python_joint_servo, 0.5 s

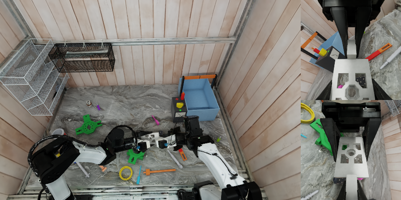R joints 10 64 37 -22 -42 -88, 253 -144 151, 34 75 -57, 78 11 61, 14. L joints -47 105 39 54 25 44, 259 -85 134, 28 -94 -19, -78 -11 -62, 55. Camera -115 -96 903, 63 1 -78, -2 -100 -3
right.servo_j([0.181, 1.120, 0.645, -0.388, -0.738, -1.530])
right.gripper.move(0.014)
left.servo_j([-0.825, 1.826, 0.676, 0.946, 0.432, 0.772])
left.gripper.move(0.055)

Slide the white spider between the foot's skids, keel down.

right.servo_j([0.181, 1.118, 0.644, -0.390, -0.737, -1.530])
right.gripper.move(0.000)
left.servo_j([-0.821, 1.817, 0.667, 0.946, 0.437, 0.773])
left.gripper.move(0.069)
